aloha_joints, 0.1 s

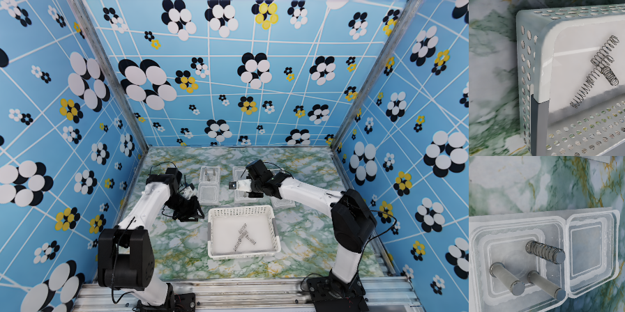R joints 36 107 78 -24 6 -56, 405 -35 121, 54 26 -80, 84 -8 54, 15. L joints -7 94 73 -72 32 -6, 264 182 141, -13 -52 -84, 3 -85 52, 30. Camera -74 84 878, 66 -7 -75, -10 -99 1
[-0.125, 1.648, 1.271, -1.252, 0.564, -0.098, 0.33, 0.634, 1.871, 1.363, -0.424, 0.111, -0.980, 0.16]

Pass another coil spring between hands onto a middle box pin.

[-0.125, 1.648, 1.271, -1.252, 0.564, -0.098, 0.32, 0.621, 1.915, 1.365, -0.350, 0.100, -0.998, 0.00]
